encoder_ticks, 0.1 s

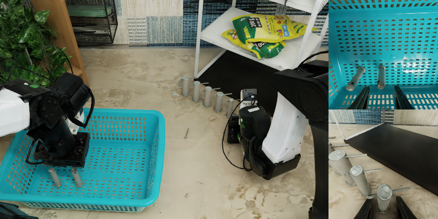R joints 25 116 25 68 24 9, 390 -195 17, 92 0 -39, 0 -100 2, 38. L joints -28 64 43 -58 -5 -23, 186 224 91, 19 -1 -98, -8 -100 0, 40. Camera -244 0 713, 69 2 -72, 2 -100 -2
2328,3372,2333,2821,2318,2150,38,1732,2779,2536,1392,1991,1790,40

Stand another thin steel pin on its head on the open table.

2332,3349,2330,2809,2319,2154,38,1738,2783,2469,1456,1994,1795,34
